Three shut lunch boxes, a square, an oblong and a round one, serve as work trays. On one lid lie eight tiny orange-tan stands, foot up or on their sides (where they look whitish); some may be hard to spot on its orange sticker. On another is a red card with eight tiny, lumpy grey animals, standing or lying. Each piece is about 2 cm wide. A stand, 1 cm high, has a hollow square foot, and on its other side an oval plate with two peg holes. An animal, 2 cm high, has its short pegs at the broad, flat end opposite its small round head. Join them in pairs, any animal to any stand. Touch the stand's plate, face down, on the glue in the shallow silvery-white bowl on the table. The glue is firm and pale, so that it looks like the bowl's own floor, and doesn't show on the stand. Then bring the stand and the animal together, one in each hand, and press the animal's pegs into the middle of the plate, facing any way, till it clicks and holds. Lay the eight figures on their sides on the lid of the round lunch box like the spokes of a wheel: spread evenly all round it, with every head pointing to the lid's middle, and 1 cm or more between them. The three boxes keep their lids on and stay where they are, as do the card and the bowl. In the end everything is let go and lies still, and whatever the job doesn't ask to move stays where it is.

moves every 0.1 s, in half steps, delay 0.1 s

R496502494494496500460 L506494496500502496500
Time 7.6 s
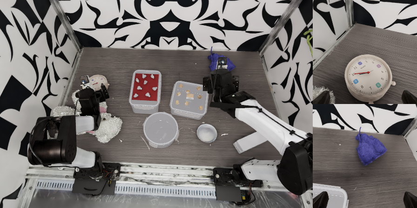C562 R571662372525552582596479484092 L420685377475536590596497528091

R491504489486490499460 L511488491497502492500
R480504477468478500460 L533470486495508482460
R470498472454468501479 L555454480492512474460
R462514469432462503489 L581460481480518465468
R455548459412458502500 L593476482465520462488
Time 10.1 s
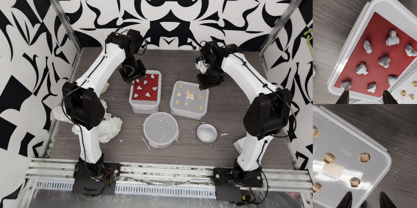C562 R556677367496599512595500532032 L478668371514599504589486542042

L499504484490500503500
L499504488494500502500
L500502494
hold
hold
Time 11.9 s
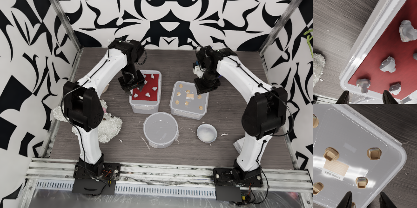C562 R554681364498600506595500532032 L475675361508599491590497543042

R494506494 L498486494506500498500
R494506494 L498486494506500498500
R494506494 L498486496506500498500
R496504496 L500490500
hold
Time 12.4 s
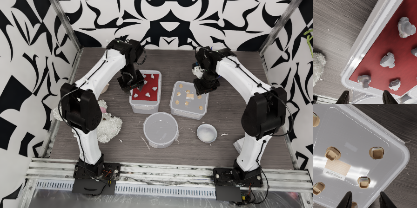C562 R553682363498600505595500532032 L475673360509599493590495543042

hold
hold
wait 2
R500500500 L500504498
R500502498500498500500 L500506498496500500500
R500508496498498498500 L500514496494500502500
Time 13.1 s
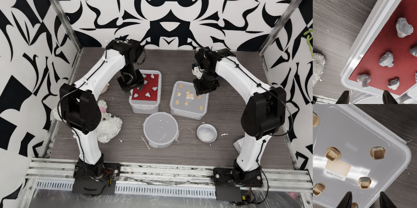C562 R553682363498600505595500531032 L475673360509599493590494543042

R500512494496498498500 L502520496492500503500
R500520494494498496500 L500528494490500505500
R500528496492498497500 L500538494486502505500
R500530496492498497500 L500542494486502507500
R502528496492498497500 L502544496484502507500
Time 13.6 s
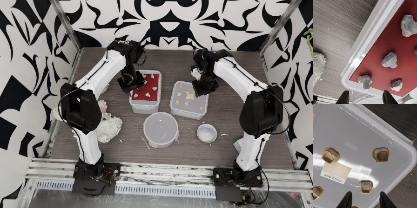C562 R553685362499600502595500532032 L475675360508599491590496543042

R502518498494498496500 L502536496488502505500
R502510498 L500528498490500505500
L500520498492500503500
L500518498494500502500
L498518500494500502500
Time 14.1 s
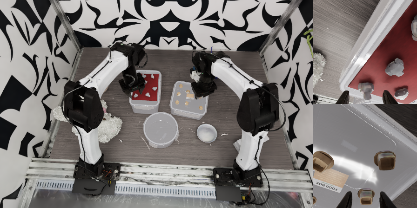C562 R553689362501600498595500532032 L475678359507599488590499543042

L498518500494500502500
L498516500494500502500
L498510500
hold
hold
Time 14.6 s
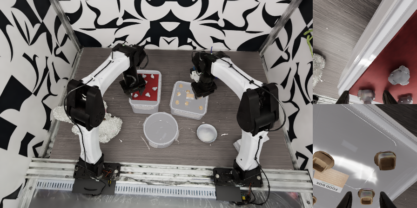C562 R553689362501600498595500532032 L475680359506599485590501543042

hold
hold
R500498500500500500468 L500498500500500500460
R500498500500500500468 L500498500500500500460
R500498500500500500487 L500498500500500500481
R498498500500500502488 L500498500500500500481
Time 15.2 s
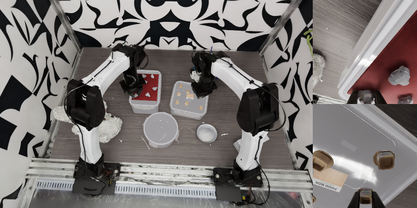C562 R553689362501600498595499532013 L475680359506599485590501543020

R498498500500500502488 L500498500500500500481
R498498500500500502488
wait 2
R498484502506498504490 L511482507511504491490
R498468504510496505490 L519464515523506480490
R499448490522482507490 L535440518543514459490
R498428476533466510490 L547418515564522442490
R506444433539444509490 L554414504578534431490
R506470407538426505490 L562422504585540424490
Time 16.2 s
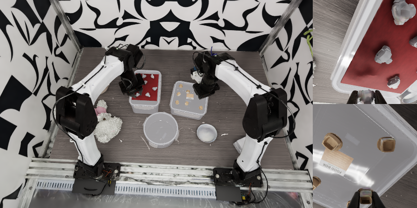C562 R554682356498600508590499544013 L479673356526597503591475533020

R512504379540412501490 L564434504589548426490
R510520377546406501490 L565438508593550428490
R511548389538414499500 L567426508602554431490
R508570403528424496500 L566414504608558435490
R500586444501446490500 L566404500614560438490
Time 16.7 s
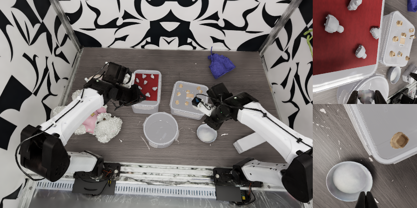C562 R559687327492598520559489580000 L485670349561575526578438495020

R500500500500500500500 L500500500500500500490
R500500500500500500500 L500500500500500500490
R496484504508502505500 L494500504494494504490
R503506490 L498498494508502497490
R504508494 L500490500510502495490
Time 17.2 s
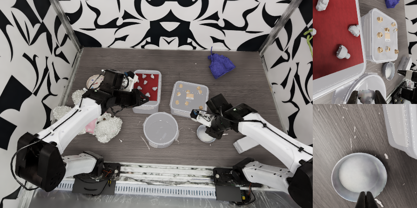C562 R559693321492598518548488587000 L488670347569567527572433481020

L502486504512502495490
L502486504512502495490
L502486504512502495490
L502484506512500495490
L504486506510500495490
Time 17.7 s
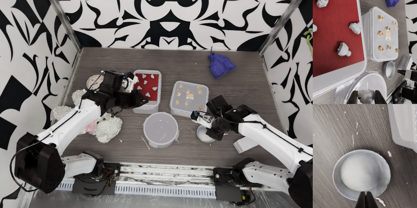C562 R560694320492598517547489587000 L488670346570566528572433481020

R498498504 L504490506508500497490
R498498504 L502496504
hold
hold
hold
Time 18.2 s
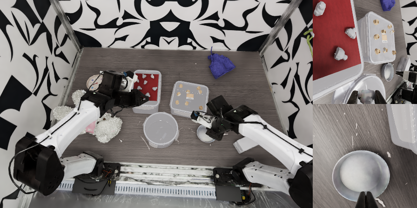C562 R560693320492598518547488587000 L488668347571564530571433478020

hold
R496486504502502500532 L506490506510506495490
R492472507502502502532 L515478509521512491490
R471448540496506500521 L529458508551528479490
R447428574490508497500 L538440505576542469490
R421434610482510493500 L544432501596554465490
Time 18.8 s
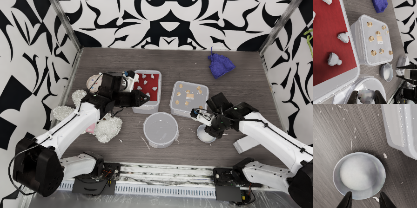C562 R556687326491598518548489587032 L491667347578554532563433460020

R412456618473512490500 L548422501610558465490
R417474612477512490500 L550418499620562466490
R425482601481512491500 L550418495624562468490
R450500562485510493500 L548424495628562471490
R472514532485508491500 L543428489630560471490
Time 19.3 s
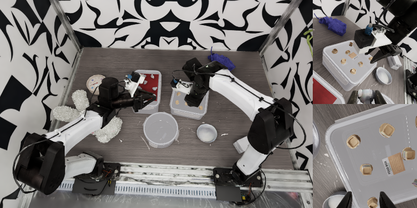C562 R538680352493599512551493585032 L498659347594522526532461414020

R494522498485506491500 L539440489619552474490
R501516490487504493500 L536452492605546477490
R501508490492504495500 L536460494577534483490
R500506494494502496500 L540462499555528486490
R498504496496502496500 L530468498534518492490
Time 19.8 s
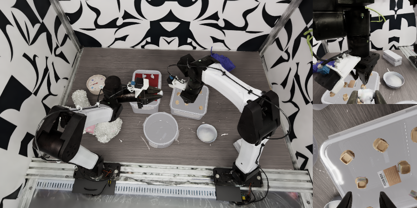C562 R536681355496600507553496585032 L506654347600499502503517401020

R498504496 L520482499518512495490
R498506496 L510492499508506497490
R500506498 L508498503
R502504500 L508500505
L508502505
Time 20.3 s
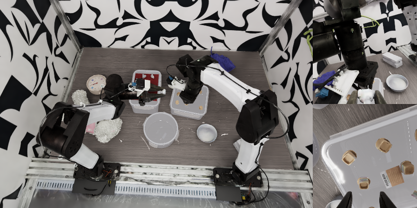C562 R536682354497600505553497584032 L507651346600497498499525403020

L506502506
L504500504
hold
hold
hold
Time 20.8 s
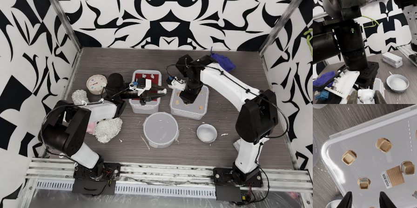C562 R536682354497600505554497584032 L508651347600497497498525403020

hold
R502502500
R502506498498500498500
R502516496496500498500
R502526494492500497500
R502532494490500495500
R502536494490500495500
R502526494492500497500
R502516496
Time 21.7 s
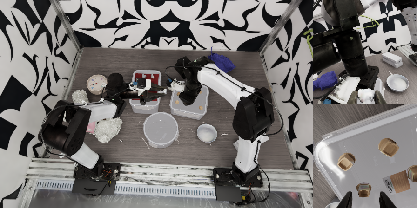C562 R536687354500600501554499584032 L508651347600497497498525403020

R500510496
R500508496
R500508496
R502508496
R500508496
R500508496
R500508496
R500506496
R500504496
